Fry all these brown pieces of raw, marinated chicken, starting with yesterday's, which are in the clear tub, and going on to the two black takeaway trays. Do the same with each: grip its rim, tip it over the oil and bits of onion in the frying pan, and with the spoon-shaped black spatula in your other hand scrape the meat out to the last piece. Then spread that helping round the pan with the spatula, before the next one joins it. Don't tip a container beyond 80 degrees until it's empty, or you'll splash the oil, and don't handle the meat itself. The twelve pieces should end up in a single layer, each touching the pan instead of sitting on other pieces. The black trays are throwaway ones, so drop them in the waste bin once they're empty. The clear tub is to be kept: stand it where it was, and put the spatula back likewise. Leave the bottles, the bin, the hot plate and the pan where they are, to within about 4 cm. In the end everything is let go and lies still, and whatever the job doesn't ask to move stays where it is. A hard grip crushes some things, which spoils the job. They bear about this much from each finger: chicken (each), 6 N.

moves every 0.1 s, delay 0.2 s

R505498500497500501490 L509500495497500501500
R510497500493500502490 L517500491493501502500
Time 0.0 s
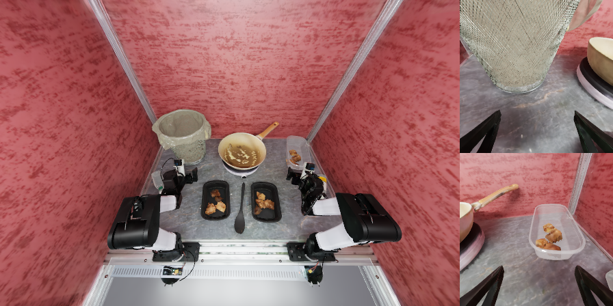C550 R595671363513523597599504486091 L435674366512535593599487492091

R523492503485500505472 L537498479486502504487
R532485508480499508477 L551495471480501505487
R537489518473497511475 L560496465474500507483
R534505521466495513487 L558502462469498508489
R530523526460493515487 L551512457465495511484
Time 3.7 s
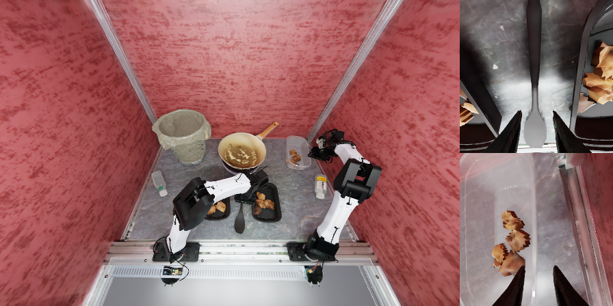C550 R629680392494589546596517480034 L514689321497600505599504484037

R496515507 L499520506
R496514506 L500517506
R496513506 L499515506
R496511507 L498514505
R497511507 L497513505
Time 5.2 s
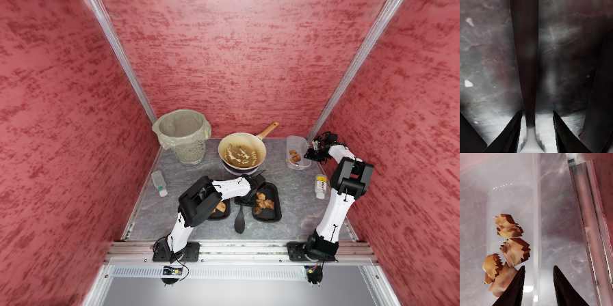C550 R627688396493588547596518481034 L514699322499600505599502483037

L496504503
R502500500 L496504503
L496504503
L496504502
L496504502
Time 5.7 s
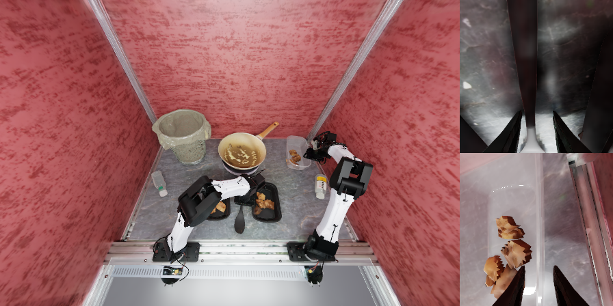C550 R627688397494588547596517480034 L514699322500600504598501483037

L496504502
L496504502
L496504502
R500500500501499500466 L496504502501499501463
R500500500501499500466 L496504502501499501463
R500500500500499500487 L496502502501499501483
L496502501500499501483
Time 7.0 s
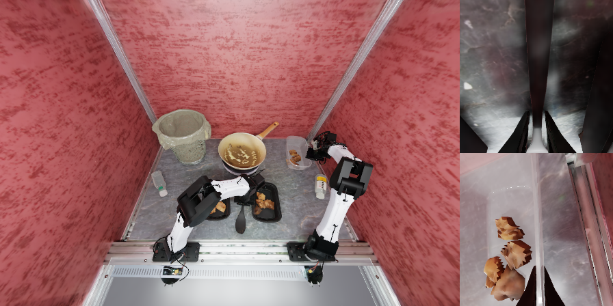C550 R627688395494588547596517479002 L513699321500600505599501483018

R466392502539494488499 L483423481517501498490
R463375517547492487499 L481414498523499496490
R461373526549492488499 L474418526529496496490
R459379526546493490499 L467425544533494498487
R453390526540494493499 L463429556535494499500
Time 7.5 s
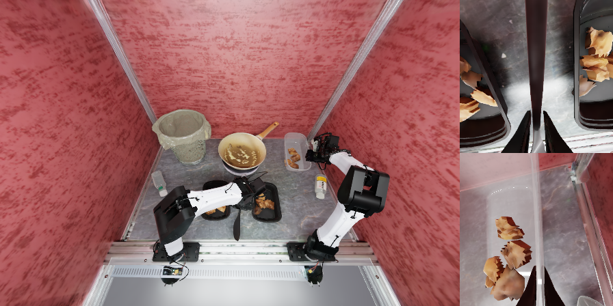C550 R614667388500574567599510489002 L508677316505597524598500480000

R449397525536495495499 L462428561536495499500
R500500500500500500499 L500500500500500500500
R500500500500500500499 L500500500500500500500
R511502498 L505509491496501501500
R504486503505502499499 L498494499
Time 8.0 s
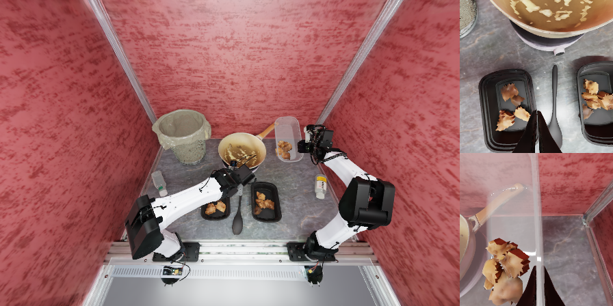C550 R600655392496564577600506501002 L499666329502589545599505486000

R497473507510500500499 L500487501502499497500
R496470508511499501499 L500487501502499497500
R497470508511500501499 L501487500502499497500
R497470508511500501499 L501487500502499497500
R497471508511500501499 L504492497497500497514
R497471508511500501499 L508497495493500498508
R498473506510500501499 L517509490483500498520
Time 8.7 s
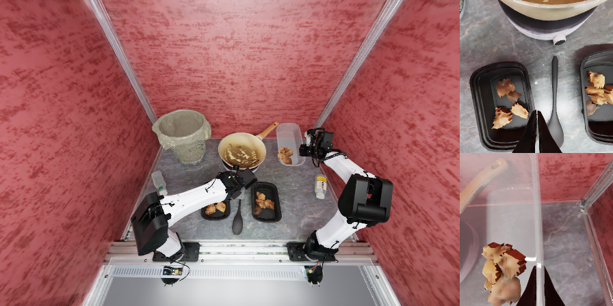C550 R603659391498567574600505498002 L499667328501590543599506485003

R498479504507500501499 L524523485473500500512
R498489503504499501499 L525539482470500502518
R499500501 L521545479470501503510
R499505500 L514544480477501502508
R500505500 L513540487484500500500
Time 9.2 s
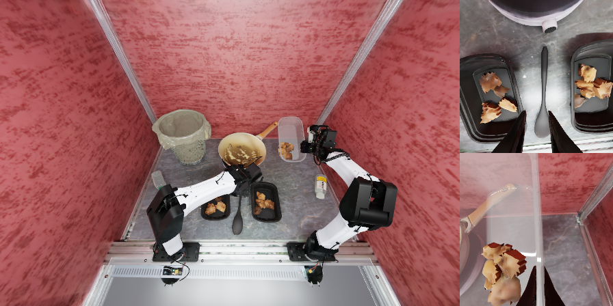C550 R602651393498559580600505499002 L507674326501598521599502485031

R501505500 L511535493490500499500
R501505500 L510535497494499498500
R501505500 L507530498496499499500
R501505500 L505525498497499500500
R501505500 L504517499
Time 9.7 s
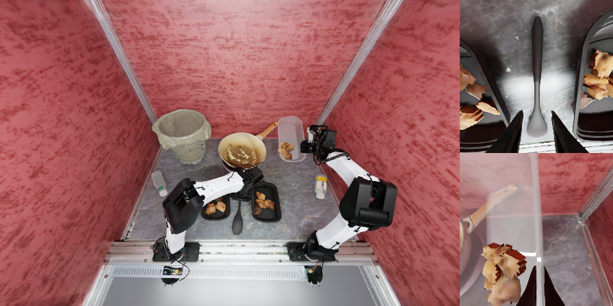C550 R602651393497559580600506499002 L510686323501600509599500484034

R501505500 L503513498
R501505500 L501512497
R500505500 L500512496497500501500
R500504500 L499512496497500501500
R500504500 L499512495497500502500
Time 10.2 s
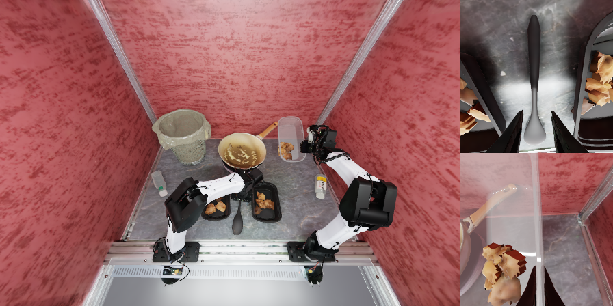C550 R602651393497559580600506499002 L511687324503600510599499484034

R501504500 L499510496497500502500
R501503500 L500506497
R500502500 L500502498
hold
hold
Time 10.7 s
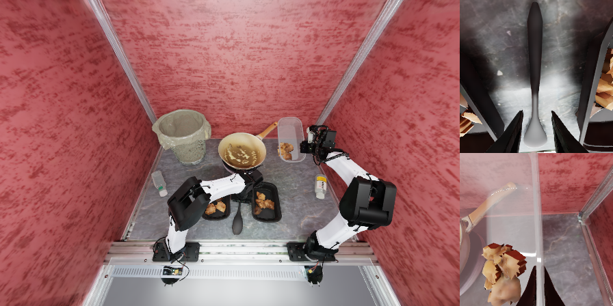C550 R602652393497560580600506499002 L511690323501600507599500485034

hold
L499505499499500501500
L497511498498500502500
L496518498497501502500
L496521499497501502500
L497519500
L499514502
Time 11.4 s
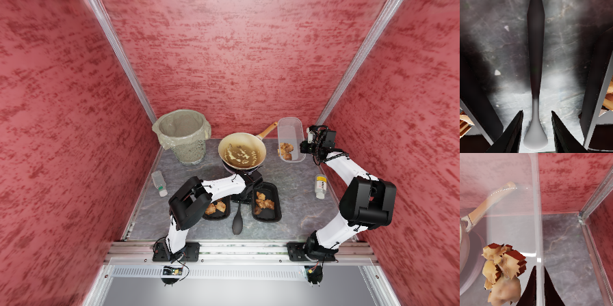C550 R602652393497560580600506499002 L510694322499600504599501485034

L500511503
L501511503
L500512503
L499512503
L499511503
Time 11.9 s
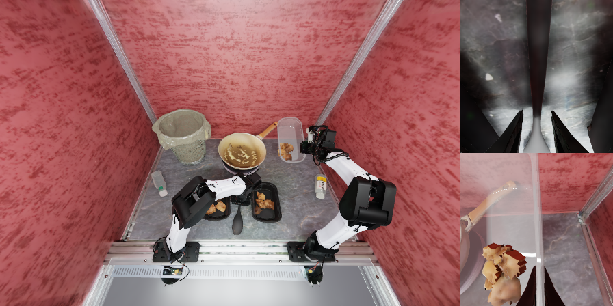C550 R602652393497561580600506499002 L510698322500600504599501485034

L499508503
L499506502
L499506502
L499506502
L499506502
L499506502
L499505502
L499506502
L499506502
L499505502
L499505502
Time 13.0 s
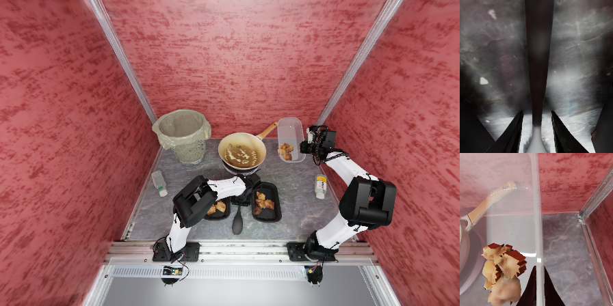C550 R602652393497561580600506499002 L510699322500600503599501485034

L499505502
L499505502
L499505502500500501466
L499505502500500501466
L498503501500500501483
L498503501500500501483
L498503501500500501483
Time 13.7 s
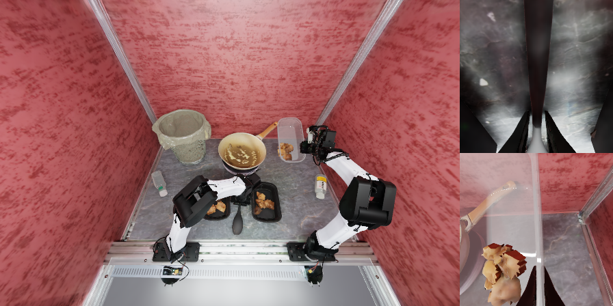C550 R602652393497560580600506499002 L510699322500600504599500484018

L498503501
L498504501
L498503501
L498503501
L499503501
L499503501
L498503501
L498503501
L499503501
L499503501
L498503501
L499503501
L499503501
R500489501501500499499 L497494495
R499479502502499498499 L496484490
R493458506505498496499 L491461481502501501490
R487442508507498494499 L487439472505501501490
R469440511509498494499 L481417480512500499490
R454446513510498495499 L480403493519498497490
R439461515510500497499 L472404515526496496490
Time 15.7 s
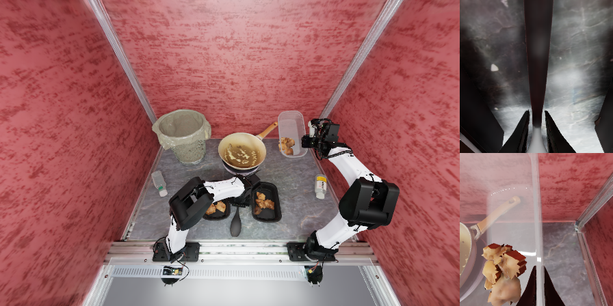C550 R599636397498554584600501501002 L507691317499600506598502482018

R433470516509502499499 L465410529530494498490
R433472520510505501499 L464413542534493498490
R436472526512507501499 L463412550537493497490
R441478529514508501499 L464411555539495496490
R444483530516509501499 L465409558541496495490
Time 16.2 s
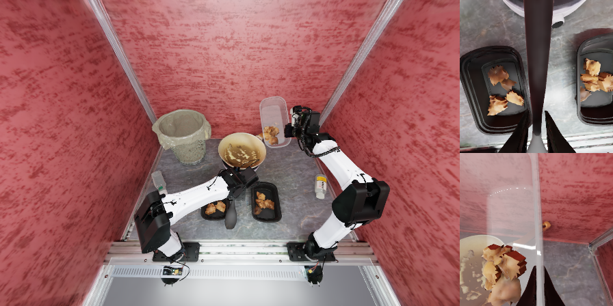C550 R567623403493544589599496509002 L498663326502593538599503488018

R450495530520509501499 L468410563542497495490
R454502531524508500499 L469412565542498495490
R462513530528507500499 L469416566542498495490
R469523528530507500499 L471417566542499495490
R481522521526507500499 L477420558539500495490
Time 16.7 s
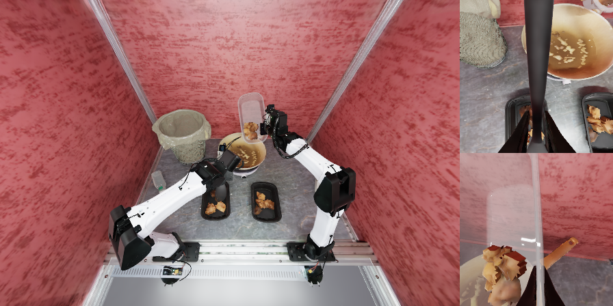C550 R541626413493530595599492509002 L484641350501570572600504494018

R490512515523507500499 L482420550537501494490
R500491507519506502499 L491427535532502494490
R506474503517506504499 L496435523527503493490
R507469500515505505499 L502446511520504494490
R507475499512505504499 L504454504516503494490
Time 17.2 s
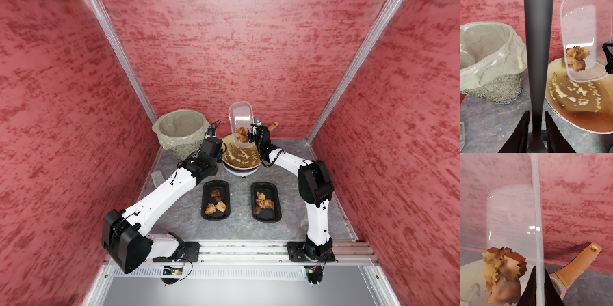C550 R533640419495516599599487507002 L474629369499546589600506498018

R507481498509504503499 L504459500513503494490
R507485498508504503499 L503462499511502493490
R506487497507503503499 L503464498511502493490
R504489497505502502499 L502464498510501493490
R502490498504501502499 L501466497510501494490
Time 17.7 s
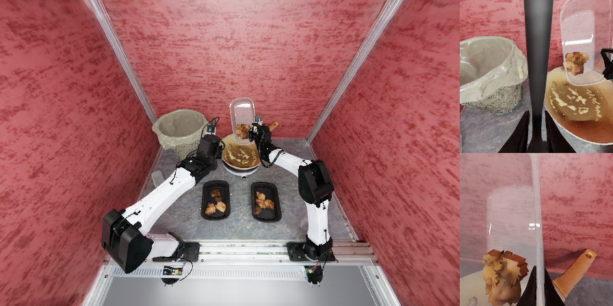C550 R534636419498509600599489503002 L475626370501542591600506496018

R501489498503501502499 L500471497508501495490
R500490498 L501477498506501496490
R499493498 L501487500503501498490
R499495498 L502496501
R499496498
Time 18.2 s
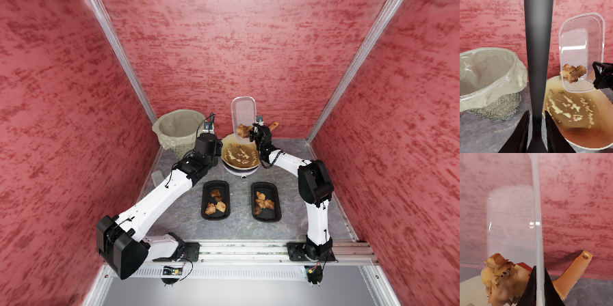C550 R535635419500505600599490501002 L475617370504533594600501495018

R499496499 L501502500
R499496499 L501502500
R500496499
R500497499 L500502500
L500503500
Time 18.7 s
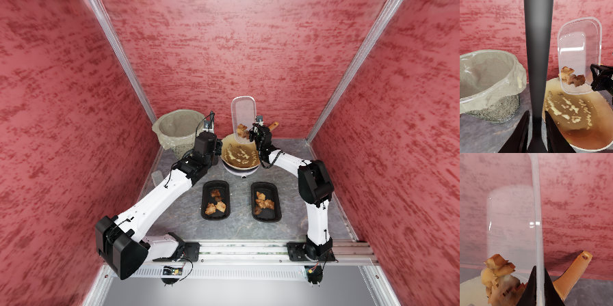C550 R535634419500505600599490501002 L475616370505533594600501495018

L500504500
R499504501 L500504500
R499505501 L500504500
R499503501 L500503500
R499502501 L500503500
